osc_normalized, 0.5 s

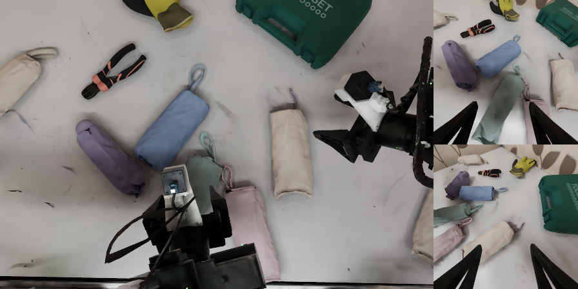R 343 -202 128, 37 70 -61, 84 -54 -10, 78. L 199 46 123, 69 10 -71, 19 -98 5, 80. Camera 160 -4 737, 21 0 -98, 1 -100 0

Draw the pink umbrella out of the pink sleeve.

[-0.054, 0.097, 0.048, -0.043, 0.061, 0.299, -0.59, -0.214, -0.319, 0.022, -0.014, 0.100, 0.047, -0.65]
